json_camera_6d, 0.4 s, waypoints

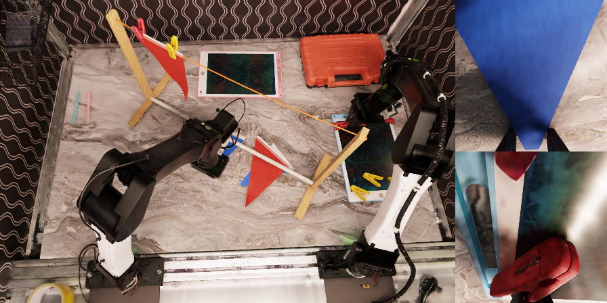R 381 -90 942, -33 42 85, 21 91 -37, 14. L -52 52 897, 1 36 93, 88 44 -18, 28. Camera 866, -1 -37 -93
{"right": {"position": [0.381, -0.090, 0.942], "rotation": [0.921, -0.054, 0.386, 0.206, 0.908, -0.365], "gripper": 0.014}, "left": {"position": [-0.052, 0.052, 0.897], "rotation": [0.477, -0.823, 0.309, 0.879, 0.442, -0.180], "gripper": 0.028}}

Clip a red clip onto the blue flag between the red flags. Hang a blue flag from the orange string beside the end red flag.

{"right": {"position": [0.381, -0.096, 0.927], "rotation": [0.921, -0.069, 0.384, 0.218, 0.907, -0.361], "gripper": 0.000}, "left": {"position": [-0.052, 0.052, 0.897], "rotation": [0.472, -0.826, 0.309, 0.882, 0.435, -0.183], "gripper": 0.008}}
